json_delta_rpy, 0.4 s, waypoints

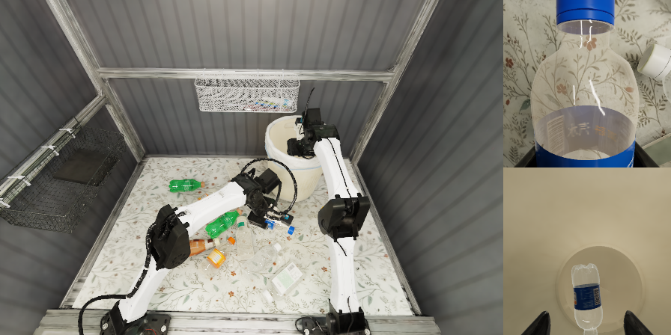R 571 -226 222, 56 15 -81, 14 -99 -8, 51. L 326 -110 92, 2 -34 -94, -87 46 -18, 56. Camera -62 -59 809, 68 2 -74, 2 -100 -1

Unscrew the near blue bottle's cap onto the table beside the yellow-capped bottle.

{"right": {"position": {"x": -55.5, "y": -13.7, "z": 104.3}, "rotation": {"roll": -0.8, "pitch": -11.1, "yaw": -2.3}, "grip": 0.56}, "left": {"position": {"x": -0.8, "y": 25.8, "z": 83.7}, "rotation": {"roll": -20.1, "pitch": -3.3, "yaw": -7.2}, "grip": 0.17}}
